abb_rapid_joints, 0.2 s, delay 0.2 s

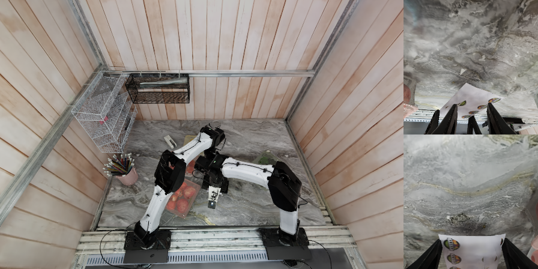R joints 56 112 84 -62 0 -111, 205 -3 68, 0 0 -100, 23 97 0, 75. L joints -39 132 118 -82 16 -59, 301 1 91, -24 -15 -96, 36 -93 5, 36. Camera -123 67 901, 64 -1 -77, -2 -100 0
T_ROB_R: MoveAbsJ [56.0,112.4,84.5,-61.6,0.1,-110.7], vmax, fine, tool0;
T_ROB_R: g_MoveTo 75.1;
T_ROB_L: MoveAbsJ [-39.1,131.8,118.2,-82.0,15.8,-59.4], vmax, fine, tool0;
T_ROB_L: g_MoveTo 35.8;

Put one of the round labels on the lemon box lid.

T_ROB_R: MoveAbsJ [56.0,112.5,84.3,-61.6,0.1,-110.4], vmax, fine, tool0;
T_ROB_R: g_MoveTo 72.0;
T_ROB_L: MoveAbsJ [-39.4,131.3,114.3,-79.1,16.1,-59.5], vmax, fine, tool0;
T_ROB_L: g_MoveTo 34.6;
